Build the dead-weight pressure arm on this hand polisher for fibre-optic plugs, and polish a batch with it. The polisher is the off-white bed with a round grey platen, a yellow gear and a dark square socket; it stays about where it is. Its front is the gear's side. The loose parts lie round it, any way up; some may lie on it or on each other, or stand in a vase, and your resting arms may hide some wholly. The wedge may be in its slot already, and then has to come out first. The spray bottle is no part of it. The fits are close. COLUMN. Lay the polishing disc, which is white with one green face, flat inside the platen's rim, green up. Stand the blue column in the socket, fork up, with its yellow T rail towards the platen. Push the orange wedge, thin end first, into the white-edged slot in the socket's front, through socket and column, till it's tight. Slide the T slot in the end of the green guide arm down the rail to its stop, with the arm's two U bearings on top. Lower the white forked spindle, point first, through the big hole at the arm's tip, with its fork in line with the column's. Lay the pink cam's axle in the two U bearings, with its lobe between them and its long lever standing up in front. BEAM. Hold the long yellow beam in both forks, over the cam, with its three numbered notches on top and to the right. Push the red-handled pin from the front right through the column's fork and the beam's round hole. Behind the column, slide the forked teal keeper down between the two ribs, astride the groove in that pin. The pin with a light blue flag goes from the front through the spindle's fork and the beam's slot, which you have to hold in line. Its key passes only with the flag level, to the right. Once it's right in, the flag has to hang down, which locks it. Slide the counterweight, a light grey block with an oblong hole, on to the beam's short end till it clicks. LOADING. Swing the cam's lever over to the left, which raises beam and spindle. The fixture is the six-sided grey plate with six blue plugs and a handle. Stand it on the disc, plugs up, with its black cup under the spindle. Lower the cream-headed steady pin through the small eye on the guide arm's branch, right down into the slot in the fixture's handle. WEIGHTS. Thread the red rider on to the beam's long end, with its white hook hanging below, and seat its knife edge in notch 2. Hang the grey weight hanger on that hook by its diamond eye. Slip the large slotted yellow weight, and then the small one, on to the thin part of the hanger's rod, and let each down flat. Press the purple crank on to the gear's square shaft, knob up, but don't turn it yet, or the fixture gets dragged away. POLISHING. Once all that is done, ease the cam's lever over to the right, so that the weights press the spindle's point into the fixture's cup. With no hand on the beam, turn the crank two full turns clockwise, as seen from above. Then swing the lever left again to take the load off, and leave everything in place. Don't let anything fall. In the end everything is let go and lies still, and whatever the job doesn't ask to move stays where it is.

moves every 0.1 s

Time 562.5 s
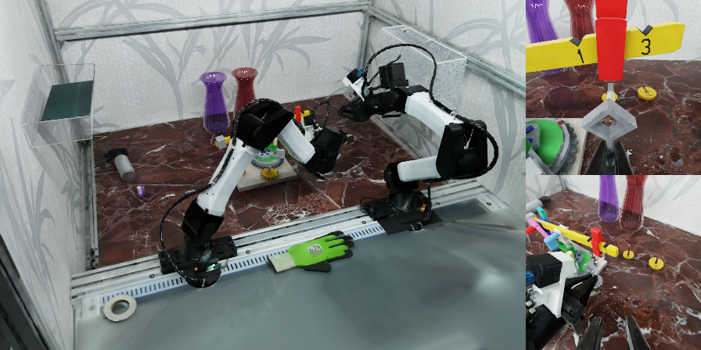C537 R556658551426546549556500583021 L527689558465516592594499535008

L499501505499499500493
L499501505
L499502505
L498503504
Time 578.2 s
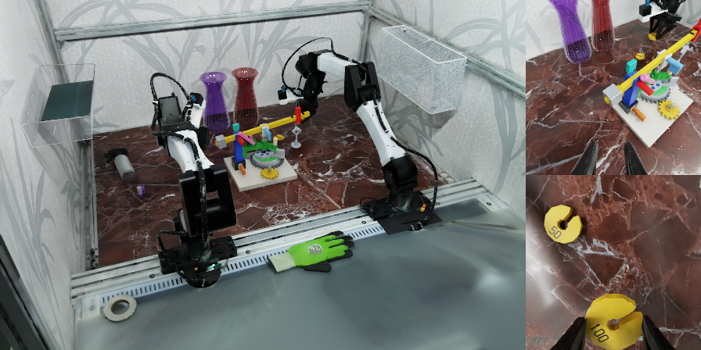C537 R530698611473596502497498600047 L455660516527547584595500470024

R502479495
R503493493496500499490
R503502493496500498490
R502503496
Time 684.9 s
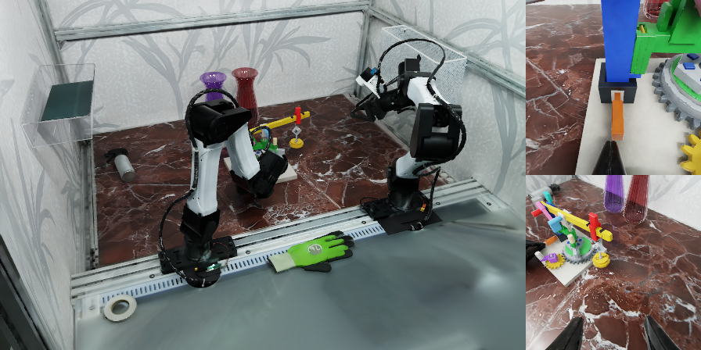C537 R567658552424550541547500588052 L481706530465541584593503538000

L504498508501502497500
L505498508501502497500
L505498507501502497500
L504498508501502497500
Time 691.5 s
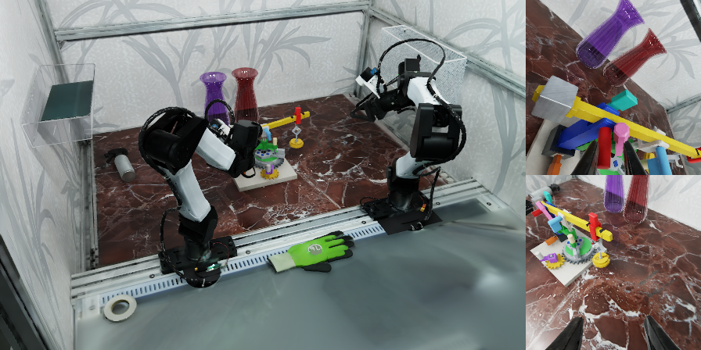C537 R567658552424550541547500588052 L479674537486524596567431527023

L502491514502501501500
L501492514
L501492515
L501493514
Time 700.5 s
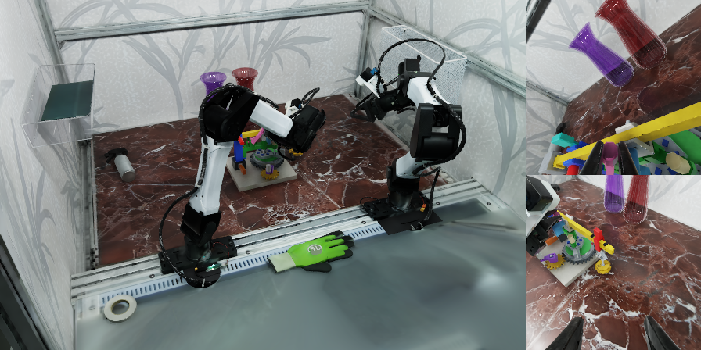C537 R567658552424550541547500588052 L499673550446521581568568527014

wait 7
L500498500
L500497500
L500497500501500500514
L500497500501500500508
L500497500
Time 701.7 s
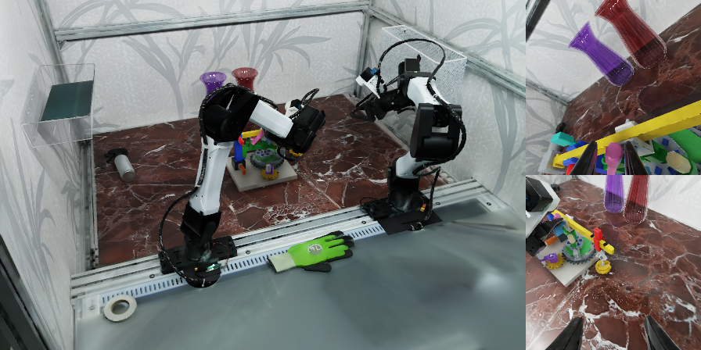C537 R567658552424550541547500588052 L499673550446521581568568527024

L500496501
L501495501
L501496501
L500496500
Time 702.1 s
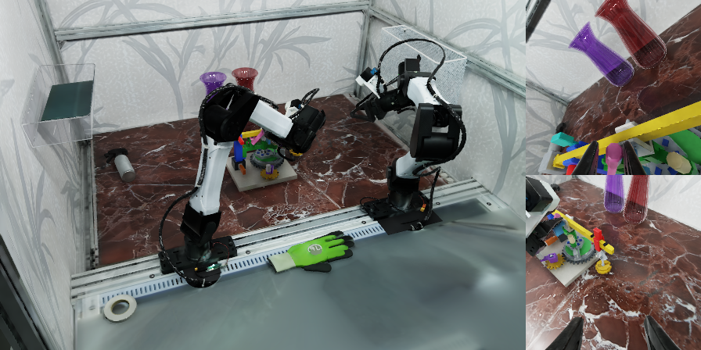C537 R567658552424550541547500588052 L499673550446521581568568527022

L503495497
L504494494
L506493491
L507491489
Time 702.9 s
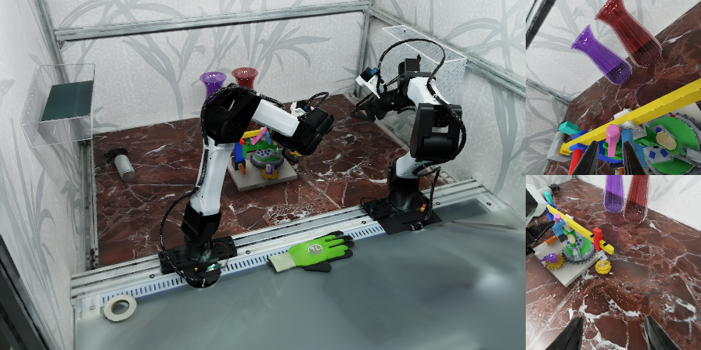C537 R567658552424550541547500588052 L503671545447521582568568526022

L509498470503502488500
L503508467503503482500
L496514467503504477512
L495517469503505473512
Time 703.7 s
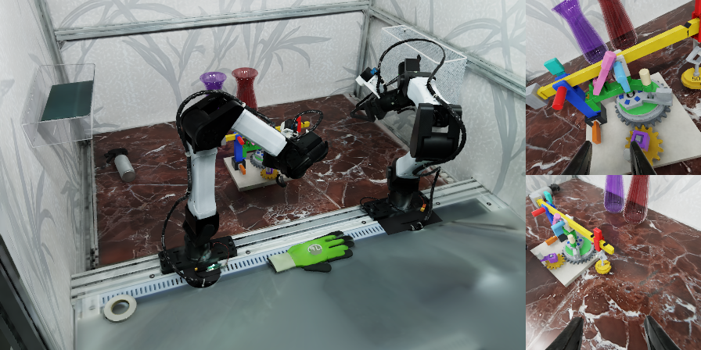C537 R567658552424550541547500588052 L502681525466533588590538520033

L507513486501505475500
L508512488501505477500
L507512490500505478500
L503514487499505480500
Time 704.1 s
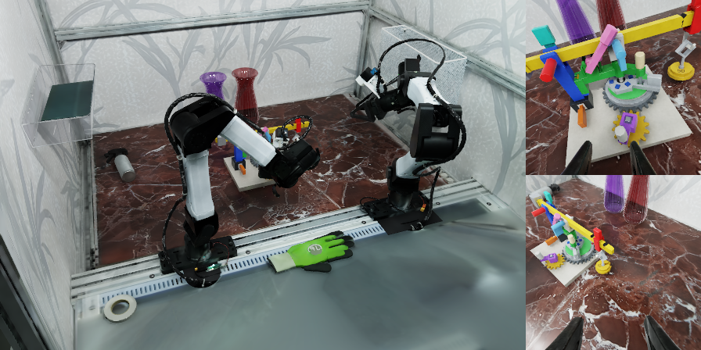C537 R567658552424550541547500588052 L502686521475537590596523517033

L505510490499505482500
L507507496499504485500
L506507500499503487500
L505507503499503489500
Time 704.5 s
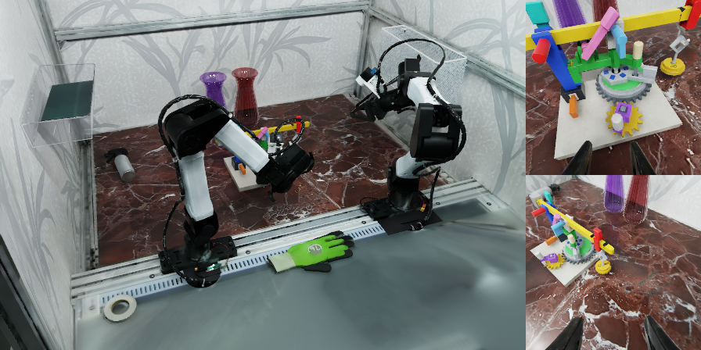C537 R567658552424550541547500588052 L502689518482539590598511514033

L504508503499503490500
L502507505499503491500
L502507505499503492500
L503504504499503493500
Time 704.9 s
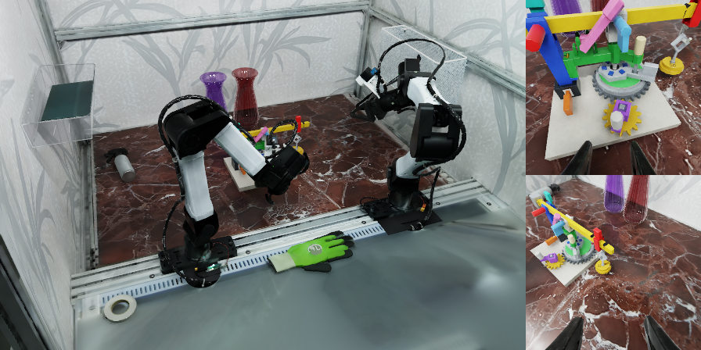C537 R567658552424550541547500588052 L501692519486540590599504513033

L504502502499503495500
L504501501499502496500
L503501501499502498500
L502501501
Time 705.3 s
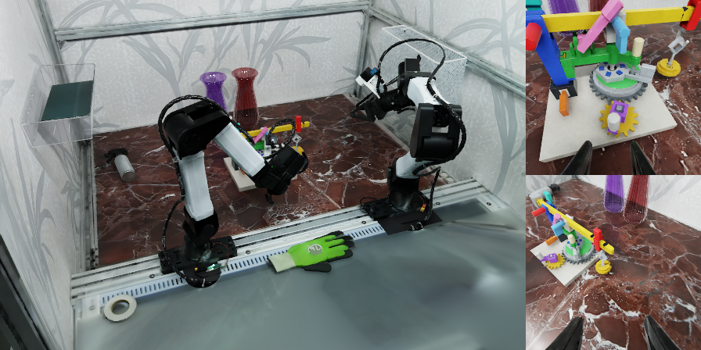C537 R567658552424550541547500588052 L502692519488540591599501512033

L502502500
L501502500
hold
hold
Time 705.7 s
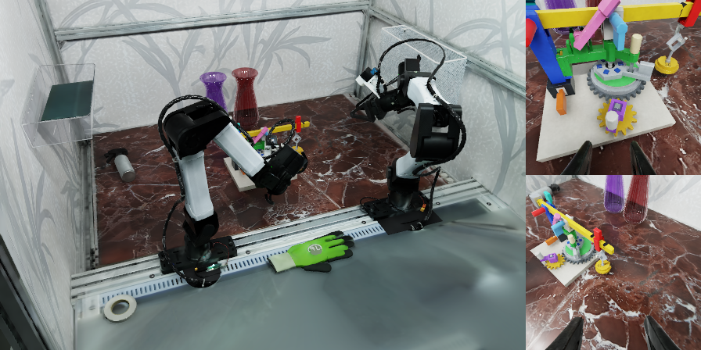C537 R567658552424550541547500588052 L502692519490541590599501511033

hold
hold
hold
hold
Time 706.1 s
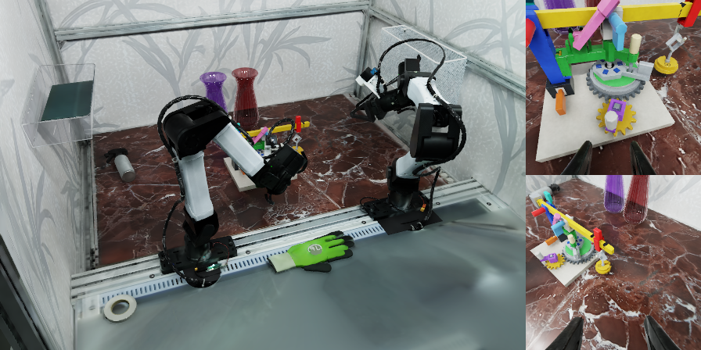C537 R567658552424550541547500588052 L502692519490542590599500511033

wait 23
L499502506
L499505511
L499507516
L503511515
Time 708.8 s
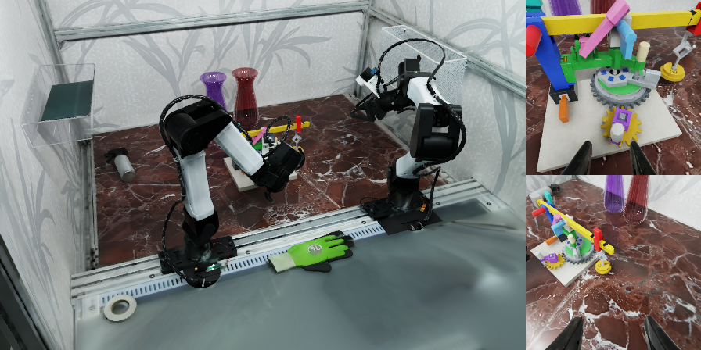C537 R567658552424550541547500588052 L500692523487540591599500514033

L505511511498503500500
L507509509498504499500
L507508508499504499500
L507508506499503499500
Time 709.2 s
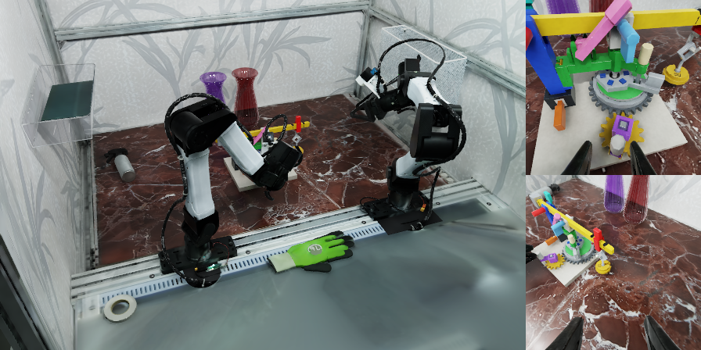C537 R567658552424550541547500588052 L500693526488540591599500514033

L506509505498503500500
L505509506498503500500
L505508506498503500500
L506509506498503500500
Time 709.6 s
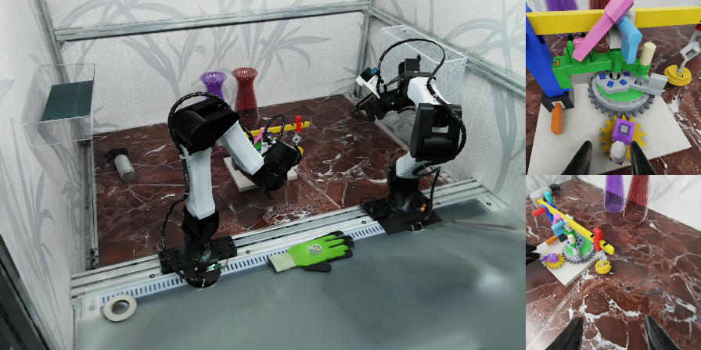C537 R567658552424550541547500588052 L500694528488541591599500513033

L506508507498503500500
L506508506
L507506504
L508504503
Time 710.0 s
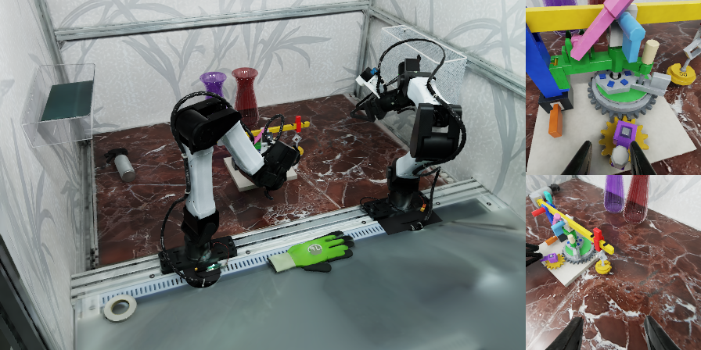C537 R567658552424550541547500588052 L499695529488541590599500513033

L508504502499503499495
L508504502499502499495
L507504502499502499491
L506503502499502499491
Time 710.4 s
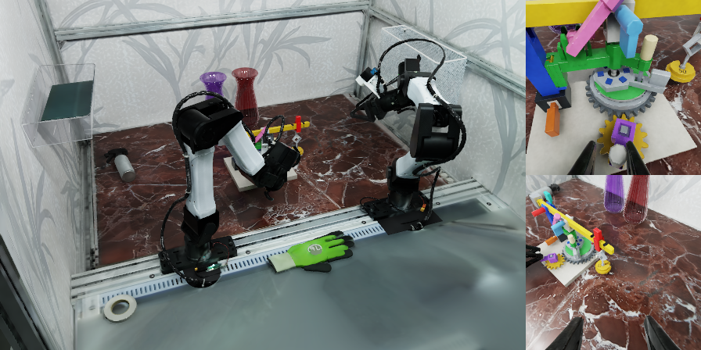C537 R567658552424550541547500588052 L500697529489542590599501512025

L506500502500502499491
L505498502501501499491
L503498501501500499491
L501499500500500500493
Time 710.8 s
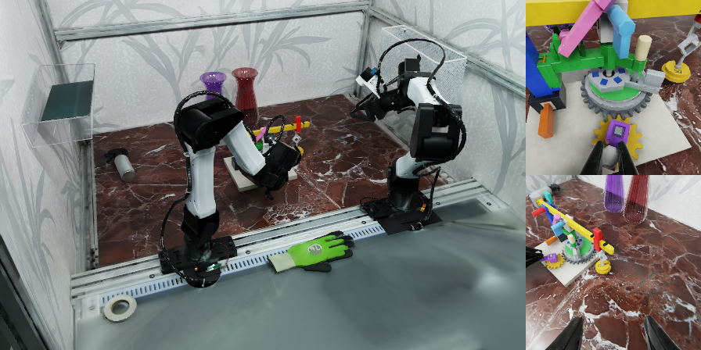C537 R567658552424550541547500588052 L501697529490542590599500511014

L500499500500500500494
L501499500500500500495
L500499500500500500495
L500499500500500500506
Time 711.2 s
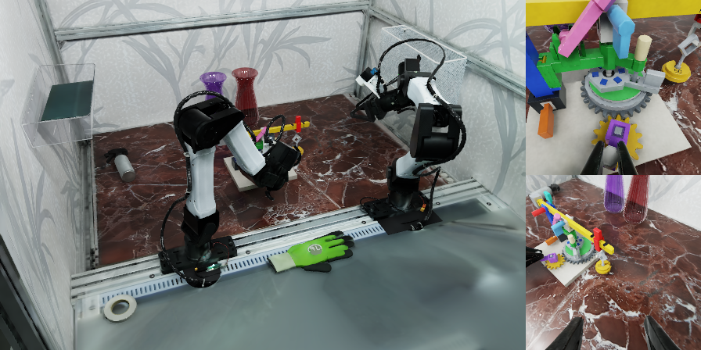C537 R567658552424550541547500588052 L501697529490542590599500511013

hold
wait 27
L497499500
L493498501
L491499502
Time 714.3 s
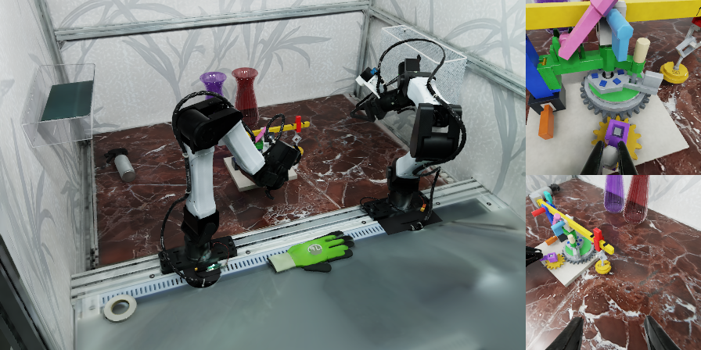C537 R567658552424550541547500588052 L501696529491542590599500510013

L488500504
L487501506
L487501507
L488501508
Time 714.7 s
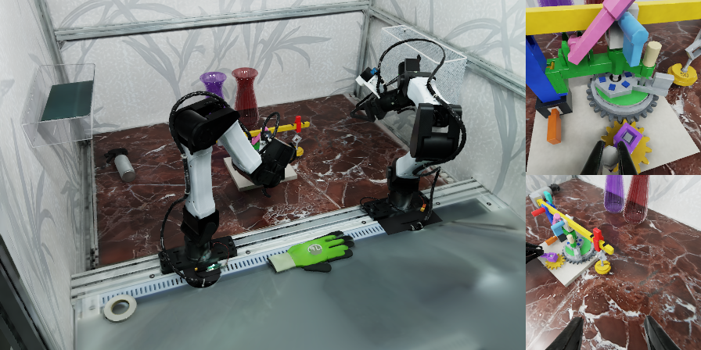C537 R567658552424550541547500588052 L498696531490543590599500511013

L490501509
L493501509
L494501510
L496501507
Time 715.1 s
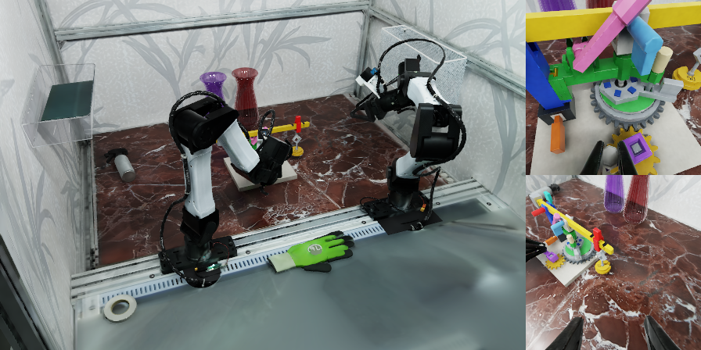C537 R567658552424550541547500588052 L497696532490543590599501510013

L497501508
L497501510
L498501510
L499501511
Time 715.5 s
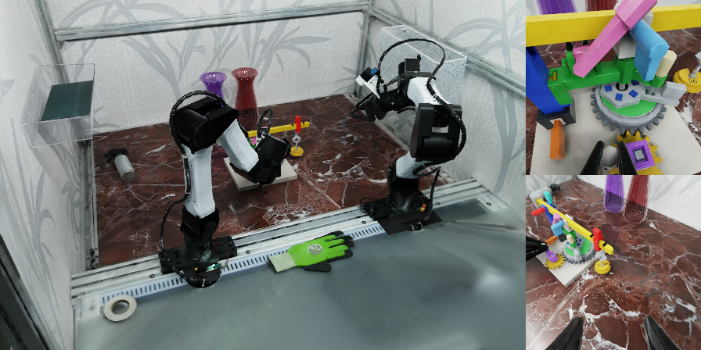C537 R567658552424550541547500588052 L496696534491543590600500510013

L499501512
L500501511
L500501508
L501501506
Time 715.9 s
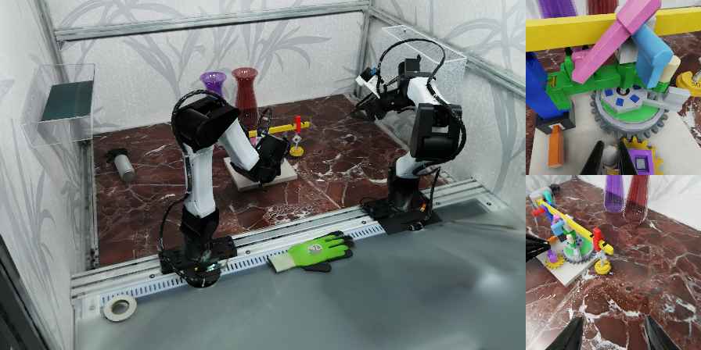C537 R567658552424550541547500588052 L496696536491543590599501510013

L500501505
L501501505
L500501505
L501501505
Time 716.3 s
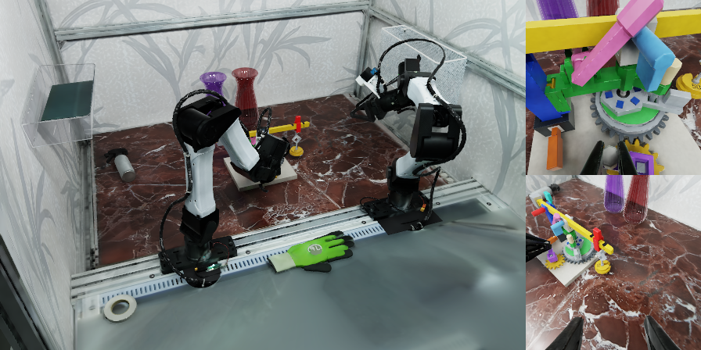C537 R567658552424550541547500588052 L496696536490542590599500511013

L501501503
hold
hold
hold
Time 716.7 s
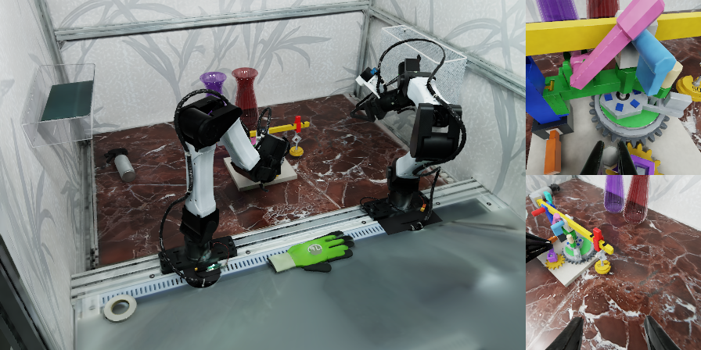C537 R567658552424550541547500588052 L496696537490542590599500511013

L501500504
L502500508
L505500511
L506500511
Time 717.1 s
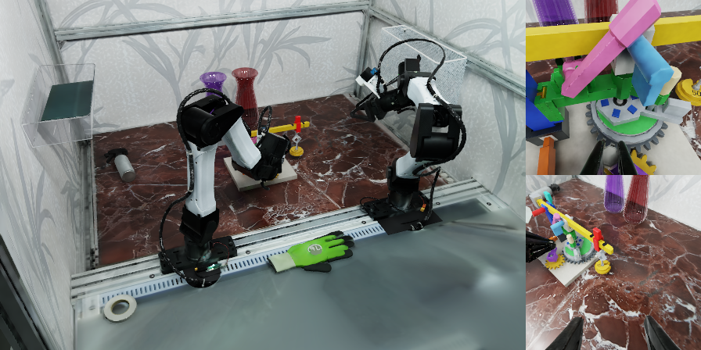C537 R567658552424550541547500588052 L497696540490542590599499511013

L508500509
L510500507
L511500505
L511500504
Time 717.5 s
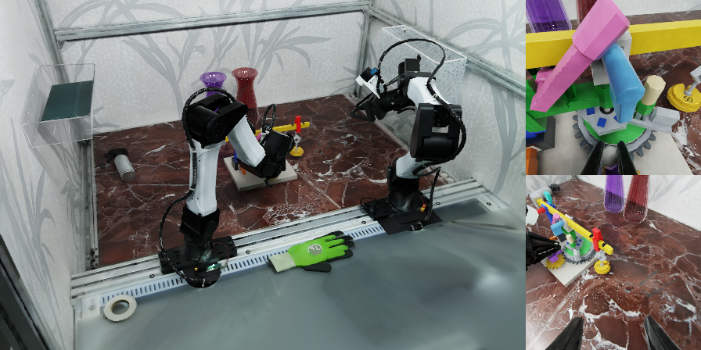C537 R567658552424550541547500588052 L501696542492542590600499509013

L511500502
L510500500
L510500499
L512500498
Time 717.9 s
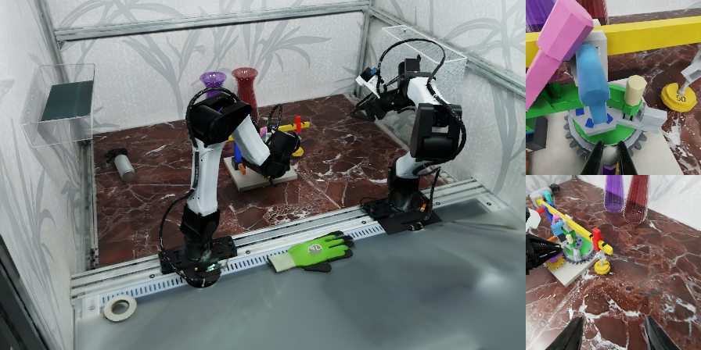C537 R567658552424550541547500588052 L503696542490542590599501510013

L513500496
L514500494
L514500492500500497500
L515500490500501497500
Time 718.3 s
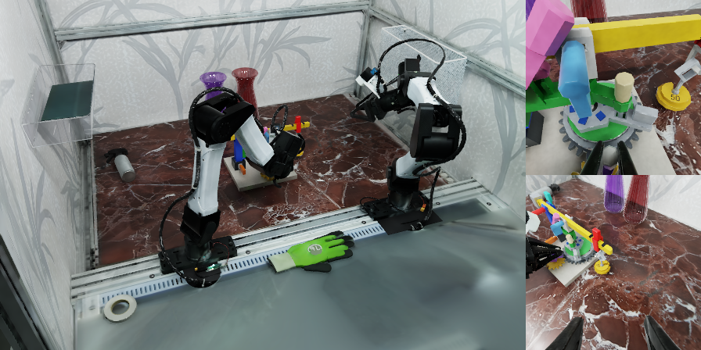C537 R567658552424550541547500588052 L506696542489542590599501511013

L513500487
L511500485
L509500484
L507500483
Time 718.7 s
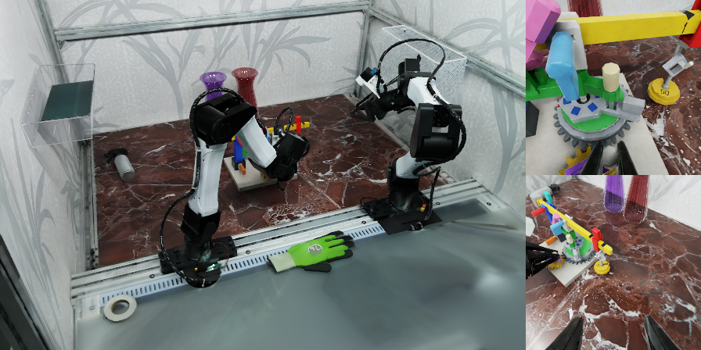C537 R567658552424550541547500588052 L508696539490541591599500511013

L504501481
L502501480
L499501479
L496501478
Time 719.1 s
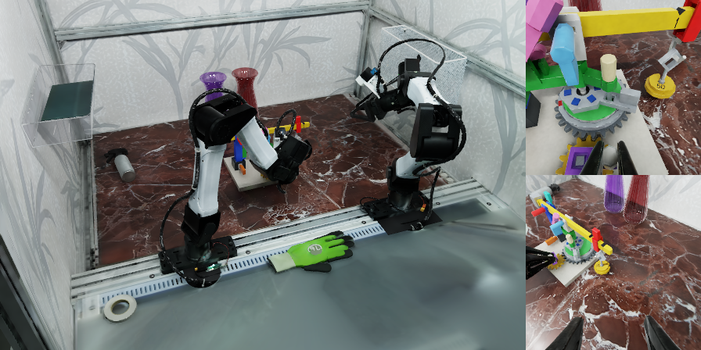C537 R567658552424550541547500588052 L509696536490541591599499511013

L493501479
L490501480
L487501482
L484501484
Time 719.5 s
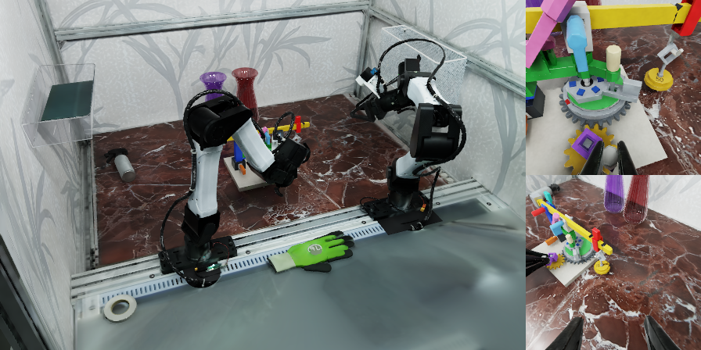C537 R567658552424550541547500588052 L508696532492541591600498510013

L481501487
L479502489
L479501491
L478501493499498502500
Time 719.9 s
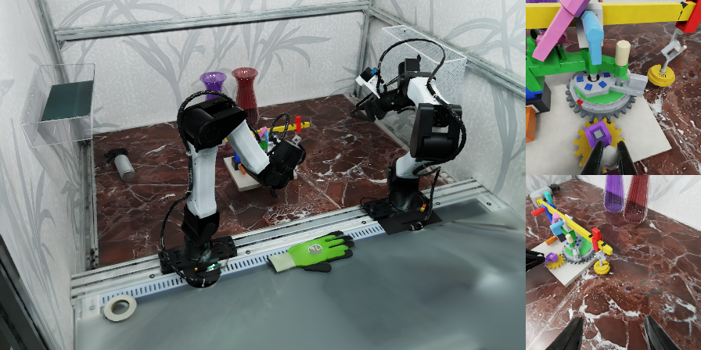C537 R567658552424550541547500588052 L506696530494542591600496508013

L477501496499497503500
L475502499499497504500
L476502499500496504500
L475502501500495504500
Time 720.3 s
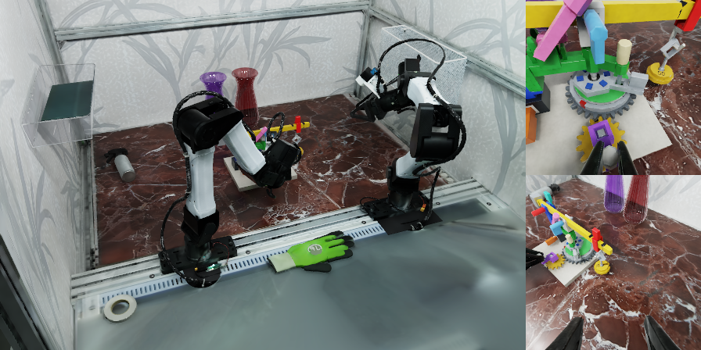C537 R567658552424550541547500588052 L505696530498543590600495505013

L473502503500494504500
L471502505500493504500
L470502507501492505500
L468502509501491505500
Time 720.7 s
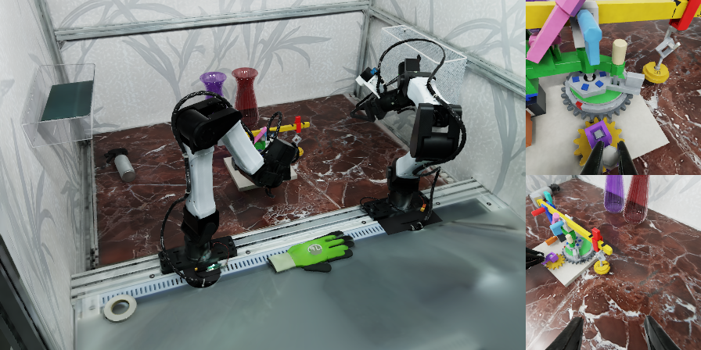C537 R567658552424550541547500588052 L506696530502543590600495501013

L465502510501490505500
L464502509501488505500
L462502507501487505500
L461502506502485506500
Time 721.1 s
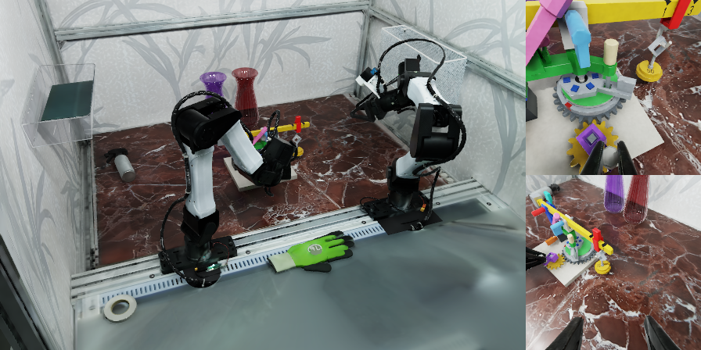C537 R567658552424550541547500588052 L507696531506544590600494496013

L461502506502485506500
L460502506502484506500
L460502506502484506500
L460502506502484506500
L460502506502484506500
L460502506502484506500
L460502506502484506500
L460502506502484506500
L460502506502484506500
L460502506502484506500
L500500500500500500500
hold
L498500501
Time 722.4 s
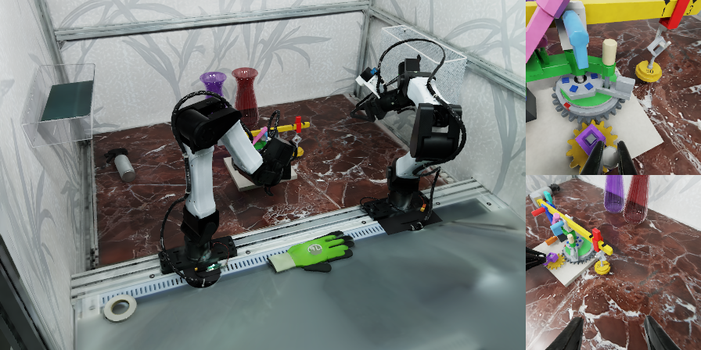C537 R567658552424550541547500588052 L507696531506544590600494496013

L498500501
L498500501
L498500501
L497500501
L498500500501495501500
L498501500501490503500
L498502499501486504500
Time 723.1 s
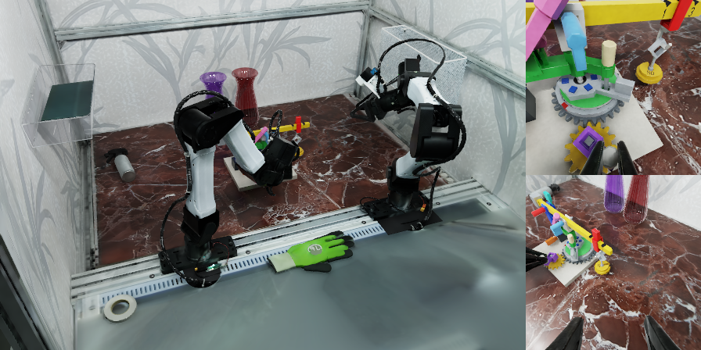C537 R567658552424550541547500588052 L508696532503543590600495499013

L497502497501484505500
L495502497501488505500
L495502498501491504500
L495502498500495503500
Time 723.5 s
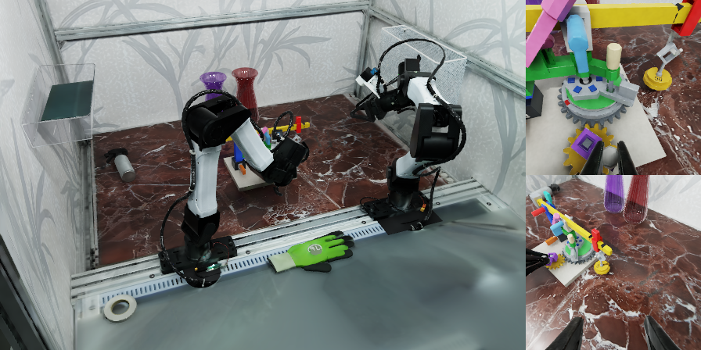C537 R567658552424550541547500588052 L508696533493542590600497509013

L496502497500497503500
L494502493500498503500
L493502489500498503500
L490502488500498503500
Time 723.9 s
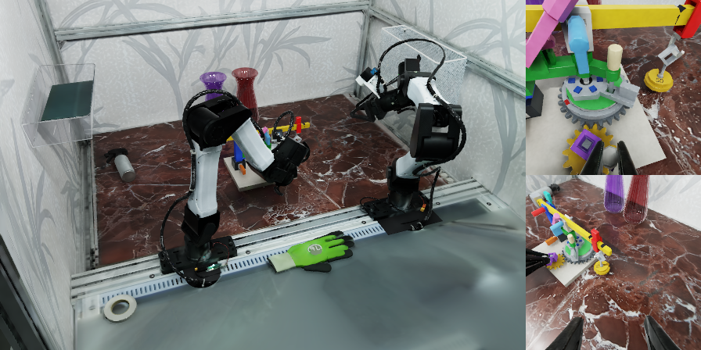C537 R567658552424550541547500588052 L508696533492542590599496510013

L486502488500498503500
L484502488500498504500
L484502487499498504500
L482502489499498504500
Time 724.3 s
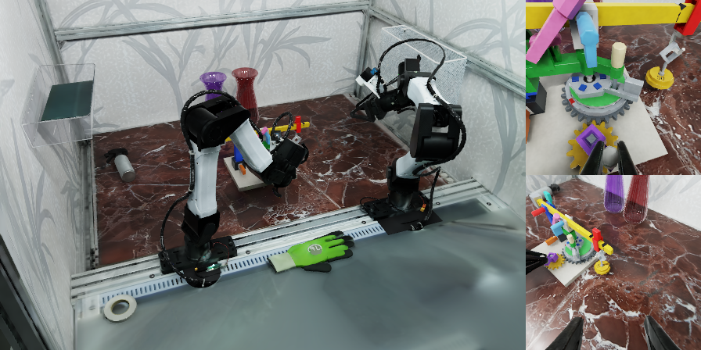C537 R567658552424550541547500588052 L507696531493542591599496510013

L482502490499498504500
L483502491500498504500
L485502493500498504500
L486502494500498504500
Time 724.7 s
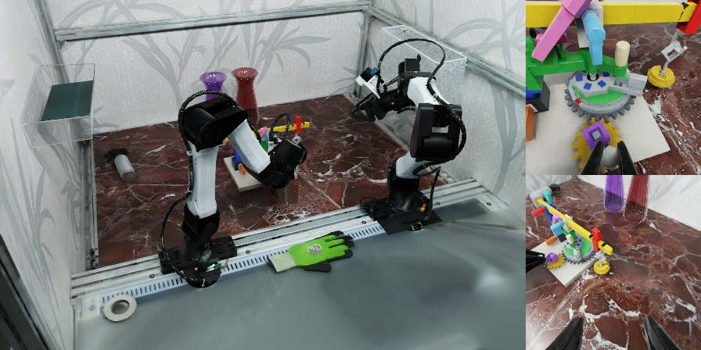C537 R567658552424550541547500588052 L506696530493542591599496509013

L486502494499497504500
L487502494499497504500
L488502495499497504500
L490502496500497504500
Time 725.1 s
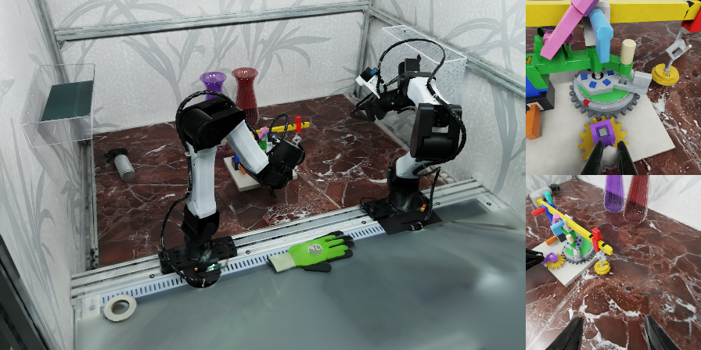C537 R567658552424550541547500588052 L505696529493542590599497510013

L493501497500498503500
L495501498500498503500
L497501499
hold
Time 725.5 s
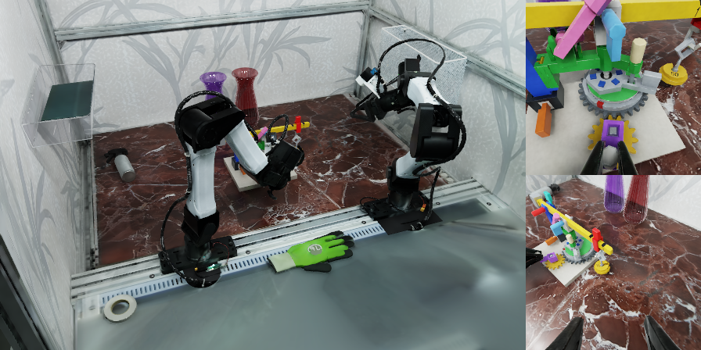C537 R567658552424550541547500588052 L502696529489542590599500512013

hold
L503500500
L503501500
L503501500
L503501500
L503501500
L503501500
L503501500
L502500500
L496501501
L490500501
L486501503
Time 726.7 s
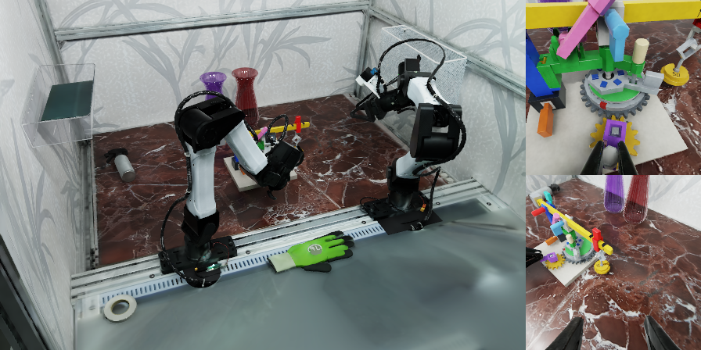C537 R567658552424550541547500588052 L501696529488541590599499513013

L484501504
L486500506
L490500507499504500500
L491500508499504500500
